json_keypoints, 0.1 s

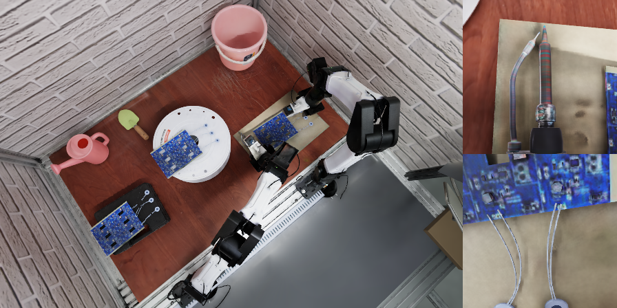R 255 -435 52, 2 9 -100, 97 -24 0, 35. L 250 -173 30, 66 -12 -74, 1 -99 16, 29. Camera 145 41 918, 17 -14 -98, -63 -78 0
{"right": {"points": [252.4, -445.4, 171.2, 228.0, -428.3, 51.7, 281.7, -441.9, 51.6]}, "left": {"points": [171.2, -158.8, 119.5, 250.4, -197.0, 34.2, 249.8, -148.4, 26.1]}}

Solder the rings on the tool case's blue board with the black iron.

{"right": {"points": [252.6, -445.4, 171.4, 228.2, -428.6, 51.9, 281.7, -442.1, 51.8]}, "left": {"points": [171.4, -158.8, 116.3, 250.5, -203.2, 32.0, 249.7, -142.3, 21.7]}}
